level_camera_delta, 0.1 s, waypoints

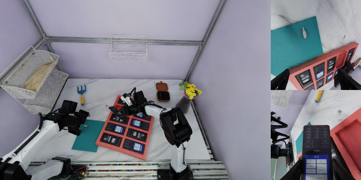R -78 760 444, -86 51 1, 42 70 57, 55. L -290 744 357, 22 91 36, 31 -41 86, 92. Camera 862, 3 76 65, 100 -3 0

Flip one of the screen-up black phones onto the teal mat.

R485445490500501520486 L525465505520508489501
